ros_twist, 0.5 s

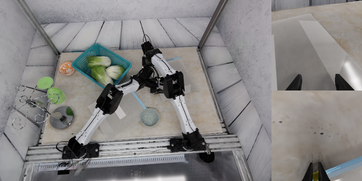R 590 -139 26, 44 -5 -89, -8 -100 2, 11. L 374 -224 18, -14 -88 -45, -98 17 -4, 51. Camera -96 2 912, 46 -3 -89, -6 -100 0

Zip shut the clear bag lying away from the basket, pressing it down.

right_twist: {linear: {x: -0.004, y: -0.004, z: -0.001}, angular: {x: -0.02, y: 0.01, z: 0.00}}
right_gripper: {position: 0.024}
left_twist: {linear: {x: 0.000, y: 0.002, z: -0.005}, angular: {x: 0.01, y: 0.01, z: 0.01}}
left_gripper: {position: 0.050}
